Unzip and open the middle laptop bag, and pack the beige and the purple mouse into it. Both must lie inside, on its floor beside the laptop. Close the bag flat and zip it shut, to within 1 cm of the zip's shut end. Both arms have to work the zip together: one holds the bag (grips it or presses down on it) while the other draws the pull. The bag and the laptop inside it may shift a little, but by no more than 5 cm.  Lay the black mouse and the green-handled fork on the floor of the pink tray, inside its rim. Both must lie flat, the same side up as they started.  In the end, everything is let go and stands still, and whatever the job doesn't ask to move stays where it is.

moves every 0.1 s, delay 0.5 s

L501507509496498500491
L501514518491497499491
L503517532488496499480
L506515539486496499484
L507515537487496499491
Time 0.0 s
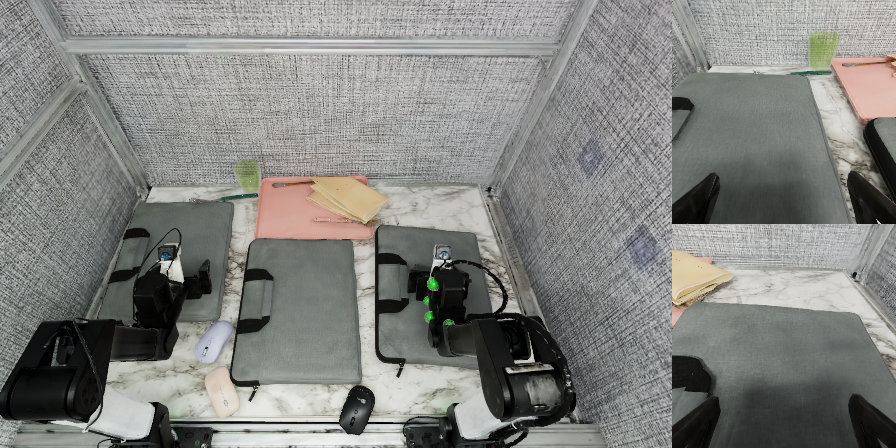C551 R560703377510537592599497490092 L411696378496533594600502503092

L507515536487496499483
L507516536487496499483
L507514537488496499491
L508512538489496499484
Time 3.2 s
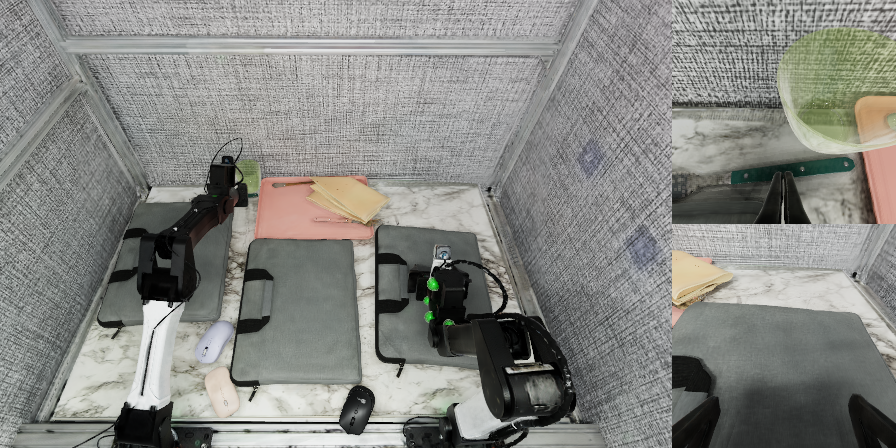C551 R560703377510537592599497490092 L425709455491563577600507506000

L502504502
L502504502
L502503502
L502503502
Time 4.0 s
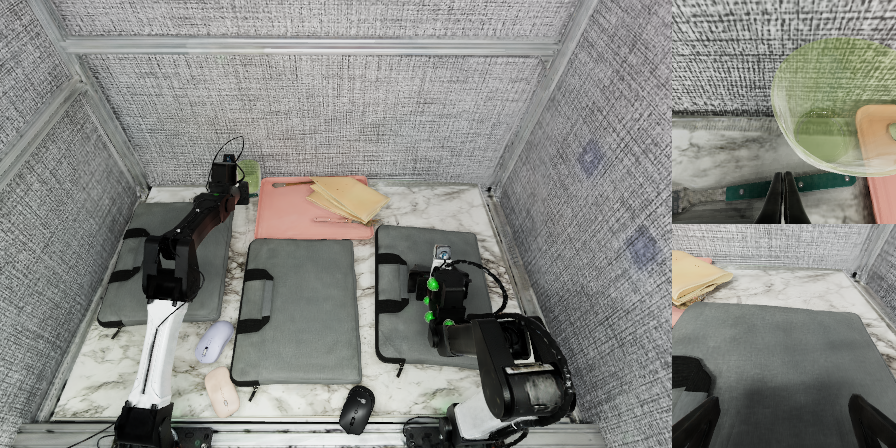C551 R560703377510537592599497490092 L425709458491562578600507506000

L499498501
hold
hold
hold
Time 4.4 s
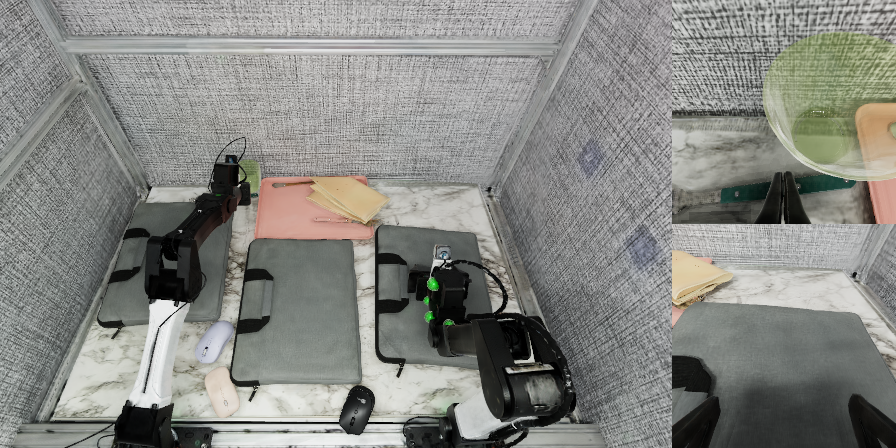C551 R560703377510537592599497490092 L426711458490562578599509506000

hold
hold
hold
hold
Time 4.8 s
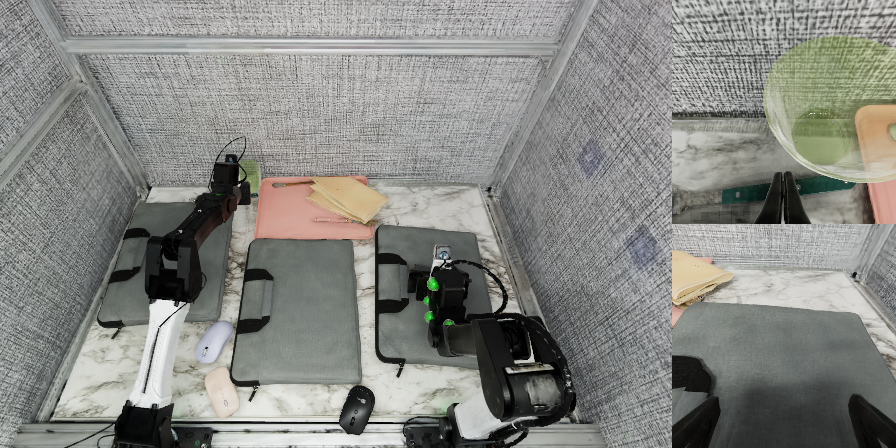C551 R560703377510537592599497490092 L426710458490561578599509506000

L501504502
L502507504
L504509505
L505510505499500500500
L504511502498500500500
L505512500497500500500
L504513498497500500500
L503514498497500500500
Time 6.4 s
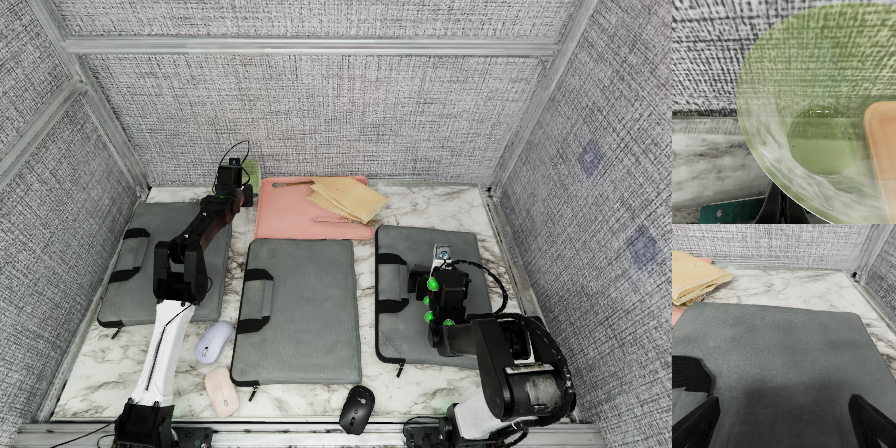C551 R560703377510537592599497490092 L426716461490562578599509506000

L506521469490500499500
L506526466488501499500
L506525471488501499500
L505525476488501499500
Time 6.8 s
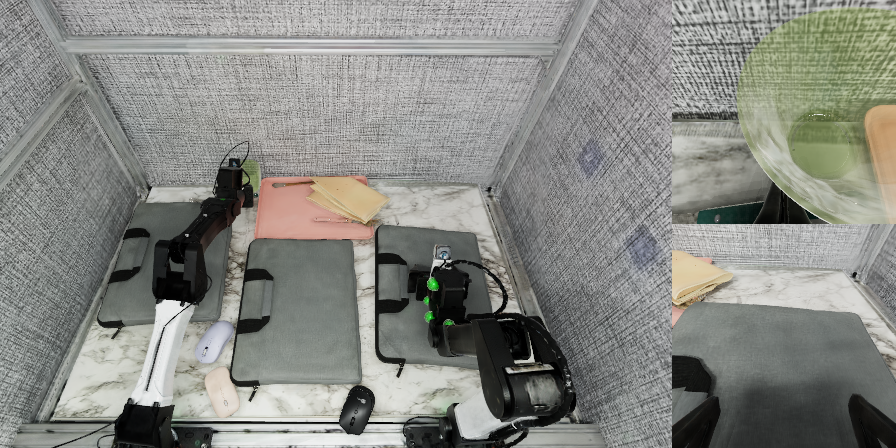C551 R560703377510537592599497490092 L426716461489559580599509506000

L504519479487500499500
L504514478485500500500
L504504479483501500500
L504494480484501500500
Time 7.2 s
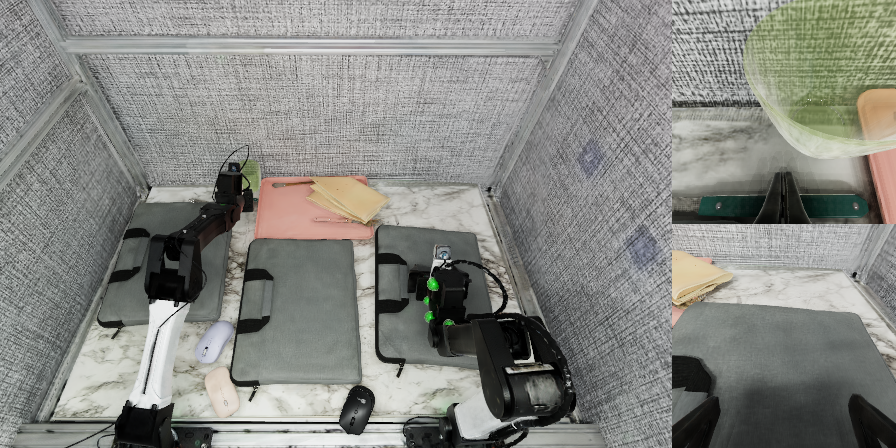C551 R560703377510537592599497490092 L427716456489559580599509506000

L509483490490504499500
L515472501498506498500
L522474507502509497500
L526485507503510498500
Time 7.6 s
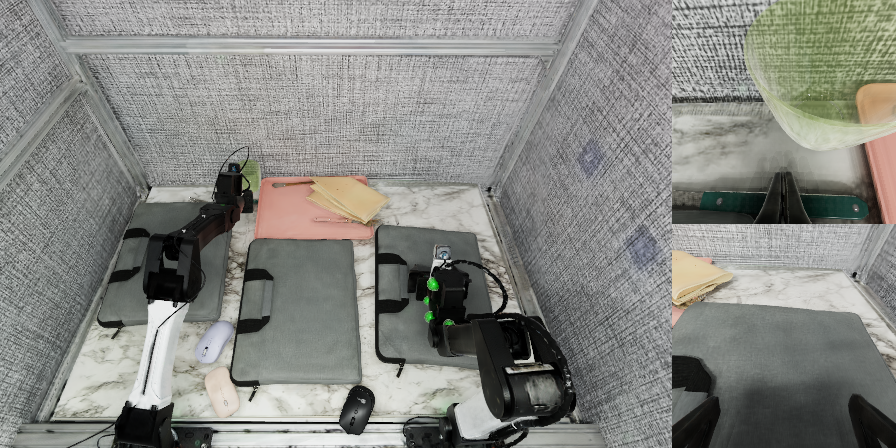C551 R560703377510537592599497490092 L427716455489561578599510506000

L521501502500508499500
L520510500498508499500
L518509501498507499500
L515503502500506499500
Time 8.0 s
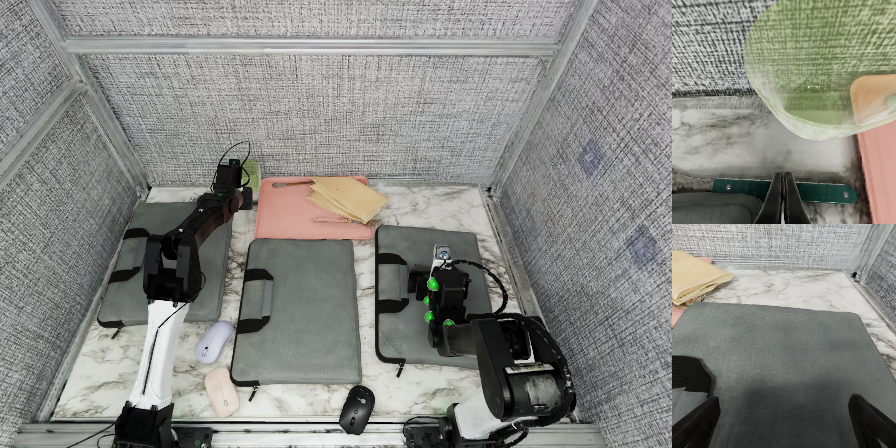C551 R560703377510537592599497490092 L428711454490567574599510504000

L514498504502505499500
L513496505503505498500
L512496505503504498500
L510499503502504498500
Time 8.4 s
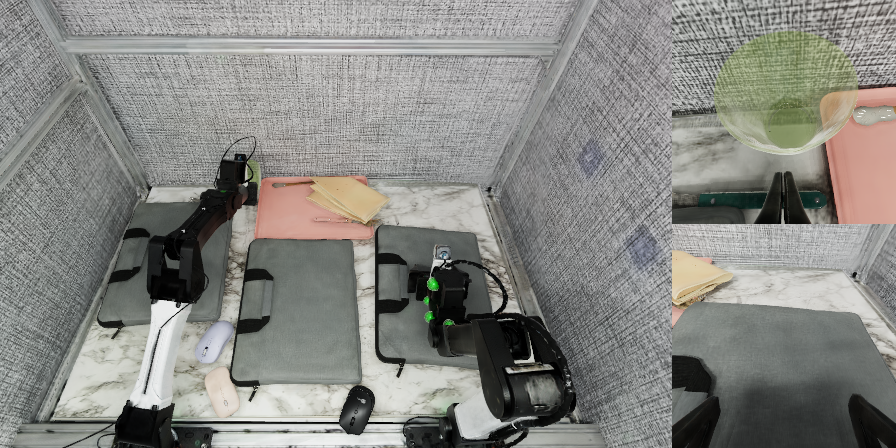C551 R560703377510537592599497490092 L433709455495566575599510497000

L508501502501503499500
L508502502501503499500
L507502502501503499500
L507500501501503499500
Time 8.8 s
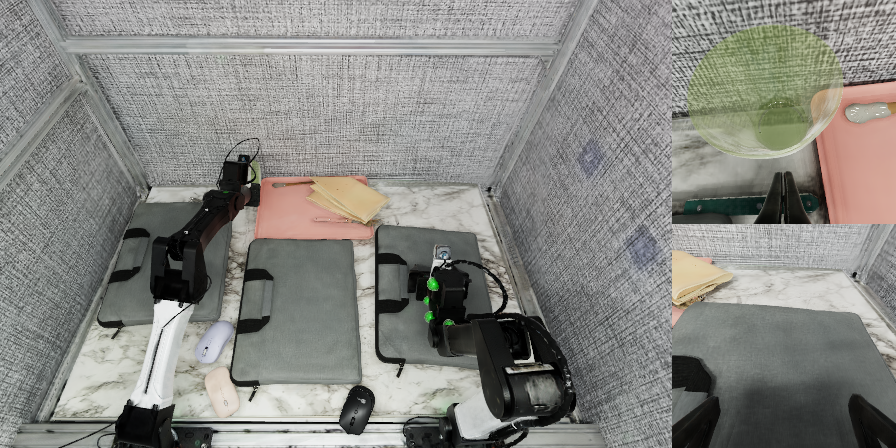C551 R560703377510537592599497490092 L435710456497566575599510495000

L507497502502502498500
L507496502502502498500
L507496502502502498500
L507496502502502498500
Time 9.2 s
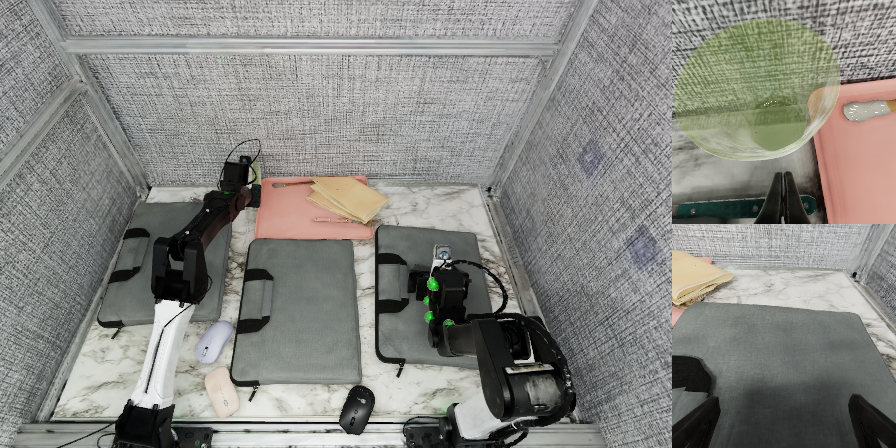C551 R560703377510537592599497490092 L435712456498566575599510494000

L506496502502502498500
L505497501
L503498500
hold
hold
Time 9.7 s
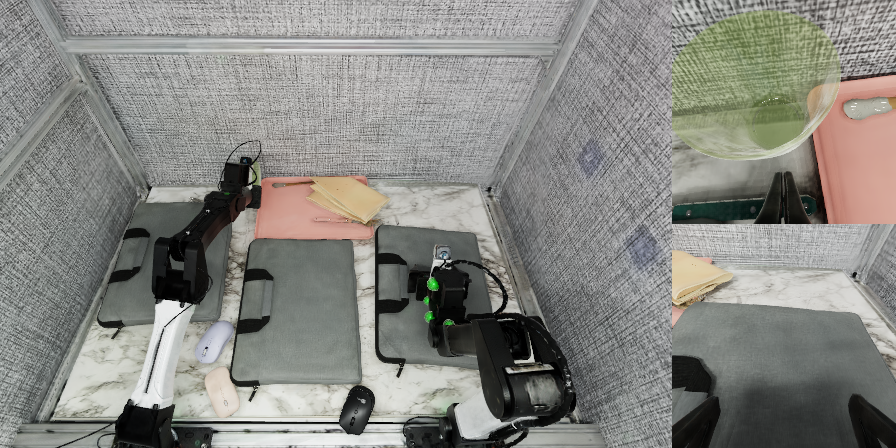C551 R560703377510537592599497490092 L436712456498566575599510493000

hold
L499498499
L499497500
L499496500
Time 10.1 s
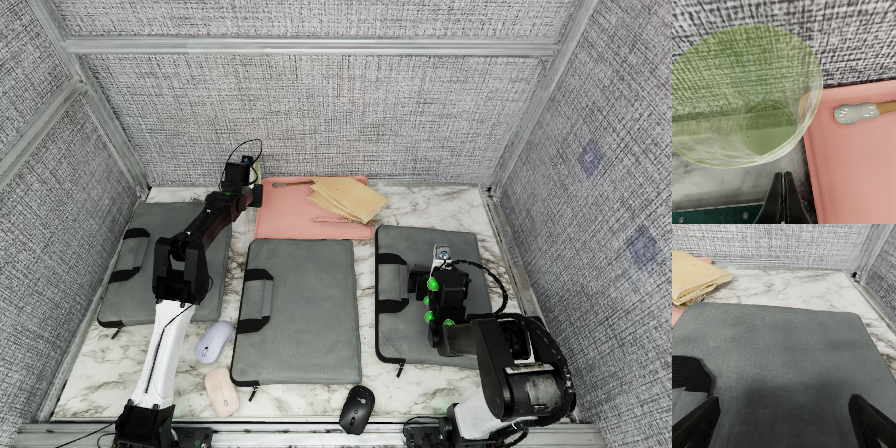C551 R560703377510537592599497490092 L438711457501565576599509492000

L499495500
L499496500
L499495501
L499494501
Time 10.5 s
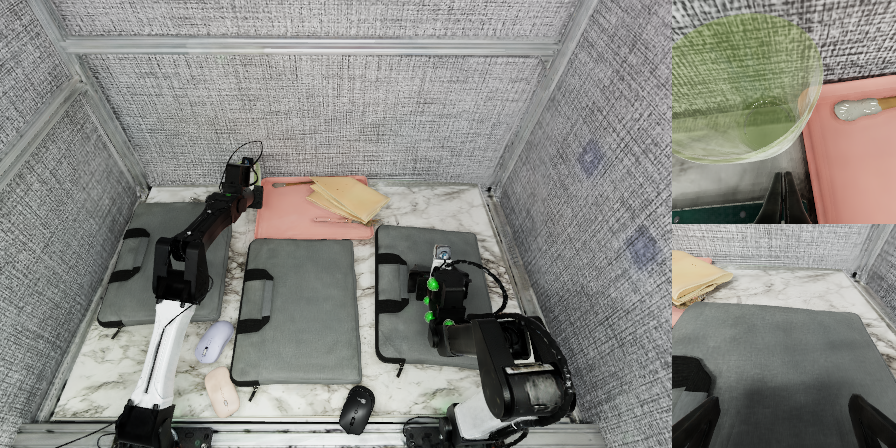C551 R560703377510537592599497490092 L438712456501566575599509491000

L499494501
L501499503
L502504505499500500500
L502509505
L502519502497500501500
L500539495492500501500
L500548494491500502500
L500547494491500501500
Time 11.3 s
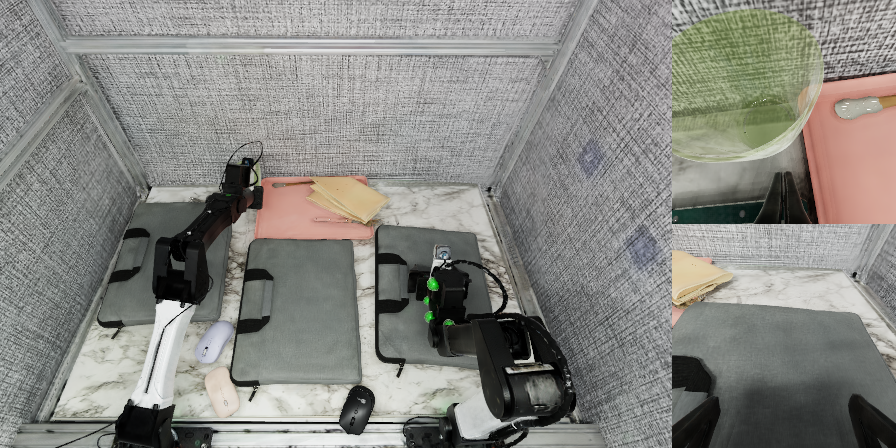C551 R560703377510537592599497490092 L438712456501566575599509491000

L500542494492500501500
L500537490491500501500
L499534486489500502500
L499537482487500502500
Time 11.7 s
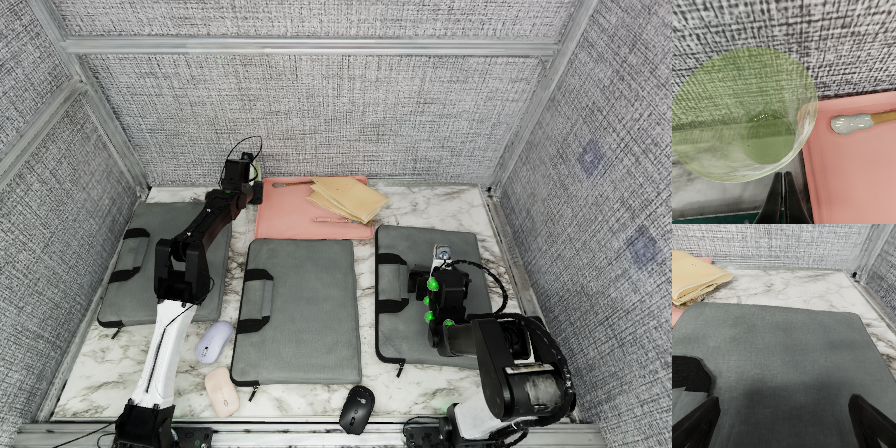C551 R560703377510537592599497490092 L438710458501564577599509492000

L498542476483500503500
L497545468479500503500
L496547461476500503500
L496548454472500504500
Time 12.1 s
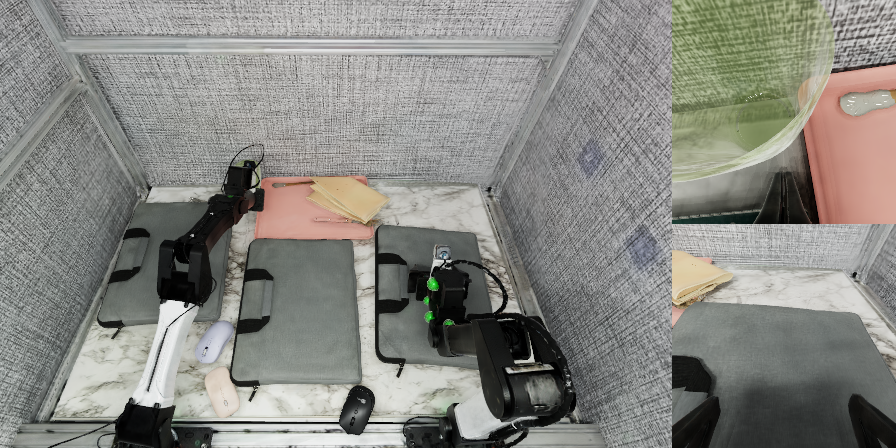C551 R560703377510537592599497490092 L438717457500568574599509491000

L495548449470500504500
L495549445469500504500
L495549443467500504500
L495547441467499503500
L494546439467499503500
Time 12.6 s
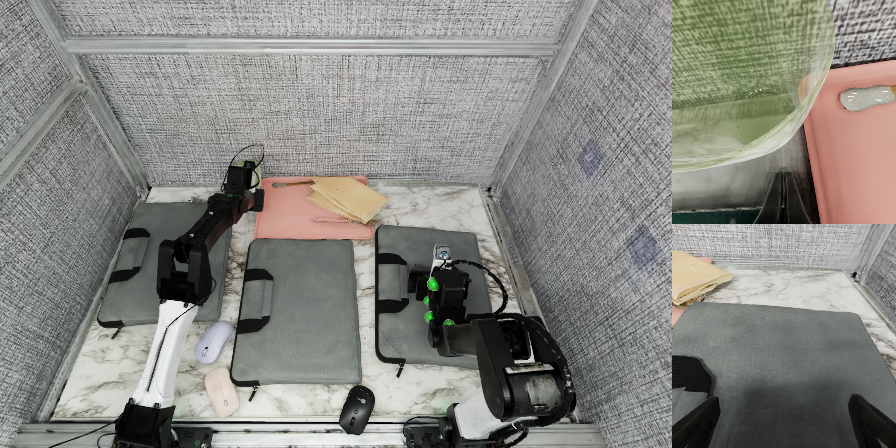C551 R560703377510537592599497490092 L437717455500570572599509491000

L494543437467499503500
L494540437467499502500
L494535442469499502500
L494525448473499501500
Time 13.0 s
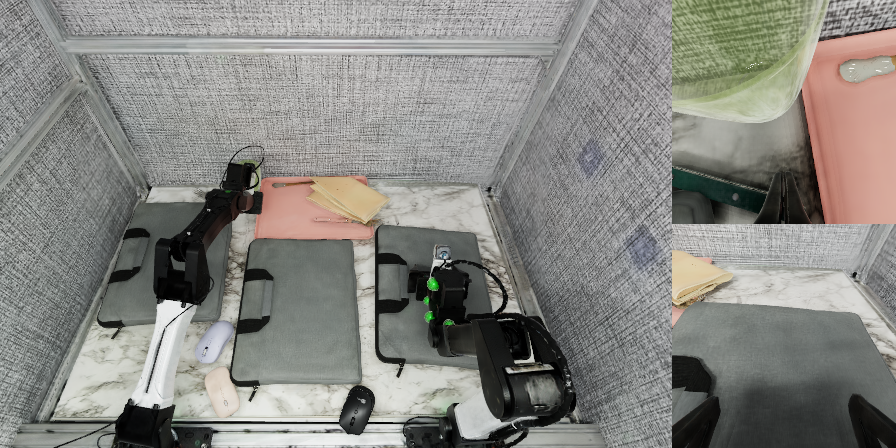C551 R560703377510537592599497490092 L437717450499577564599510490000

L494525455476499501500
L495525462480499501500
L496520474486499501500
L497515484491499500500
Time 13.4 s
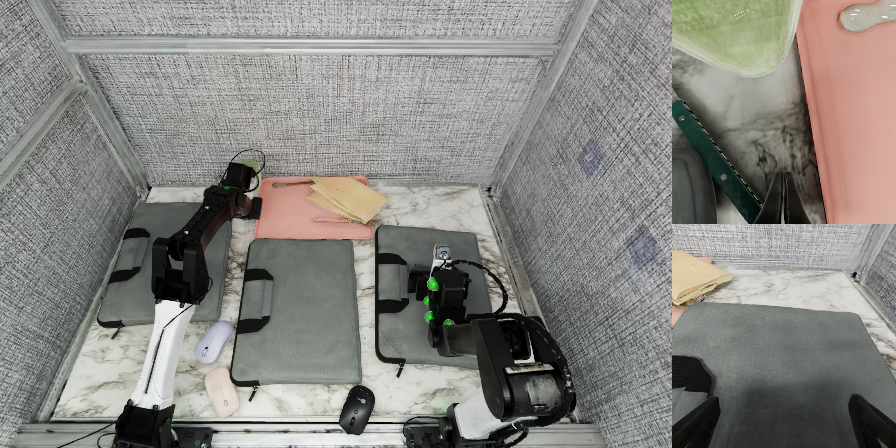C551 R560703377510537592599497490092 L437718441499586551599508488000

L499509492495499500500
L500504499499499499500
L500502502500499499500
L501499506502499499500
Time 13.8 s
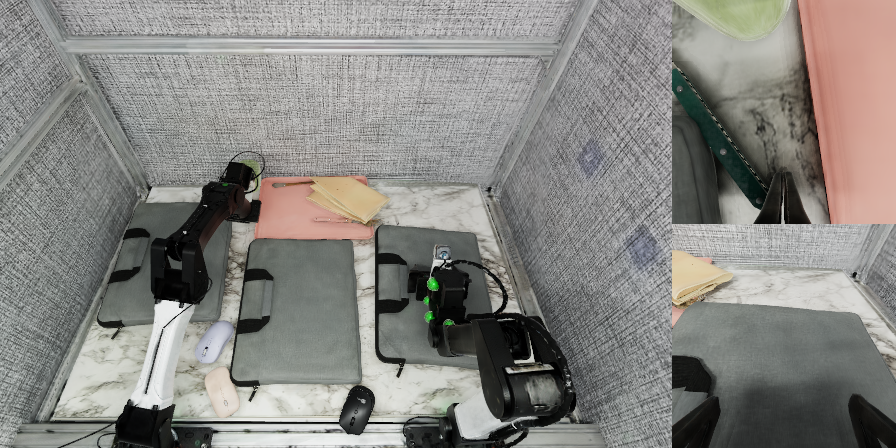C551 R560703377510537592599497490092 L437718436499590543599507488000

L501490508504499499500
L502482509505499498500
L497477509506494498500
L493471510508489498500
L491474509509482499514
L489475508510477500507
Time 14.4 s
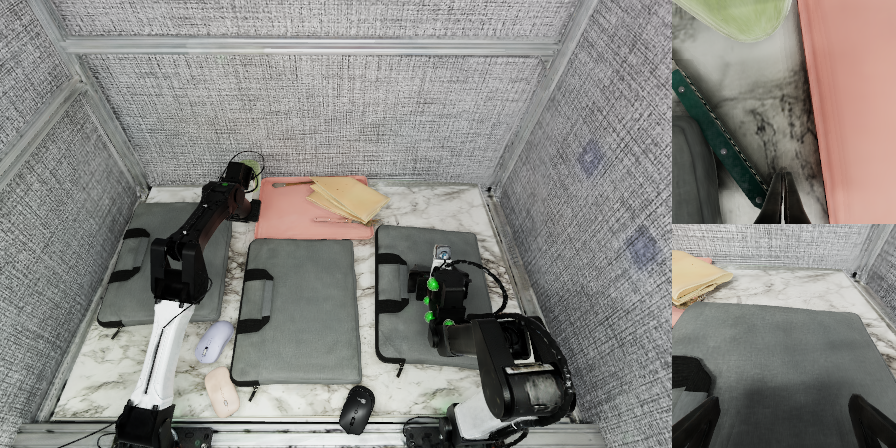C551 R560703377510537592599497490092 L437718437499590544599507488000

L489475509512474500507
L490478509512473501500
L489484507512473501507
L487487506513473501505
